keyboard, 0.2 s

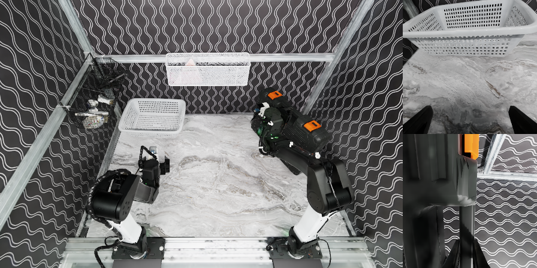R 378 602 605, 75 2 66, -2 -100 5, 16. L -232 826 506, -14 38 92, 99 11 11, 93. Camera 904, -1 78 62, 100 1 0

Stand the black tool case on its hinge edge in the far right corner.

R> d26 f3 w9 e5 x16
